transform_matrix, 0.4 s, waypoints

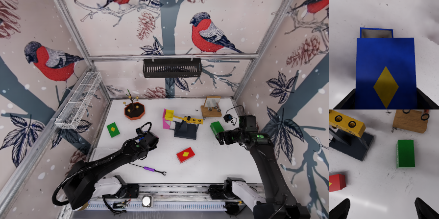R 254 -290 210, 54 16 -83, 27 -96 -1, 89. L 251 172 99, 58 6 -81, 32 -93 17, 76. Camera -121 34 899, 64 2 -77, 1 -100 -2
right matrix: 0.798 0.273 0.537 0.254 0.219 -0.962 0.163 -0.290 0.561 -0.012 -0.828 0.210; gripper: 0.089
left matrix: 0.748 0.324 0.579 0.251 0.359 -0.932 0.057 0.172 0.558 0.165 -0.813 0.099; gripper: 0.076

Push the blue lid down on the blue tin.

right matrix: 0.795 0.257 0.549 0.257 0.211 -0.966 0.147 -0.293 0.568 -0.001 -0.823 0.216; gripper: 0.090
left matrix: 0.746 0.344 0.571 0.245 0.346 -0.932 0.110 0.184 0.570 0.115 -0.814 0.094; gripper: 0.066
